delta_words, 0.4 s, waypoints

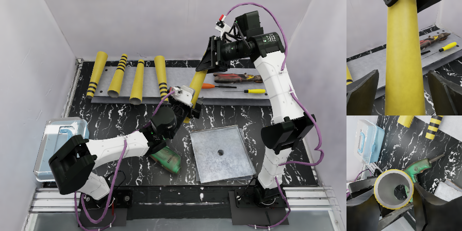R 99 594 551, -77 56 30, 63 68 38, 37. L 64 665 487, 49 -10 87, 87 3 -49, 71. Camera 940, -1 86 51, 100 1 0

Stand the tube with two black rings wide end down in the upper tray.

R right 8 down 8 near 13 tipaway 3 ccw 1 tipright 1 close 37 L left 37 up 61 near 71 tipnear 2 tipleft 1 open 1
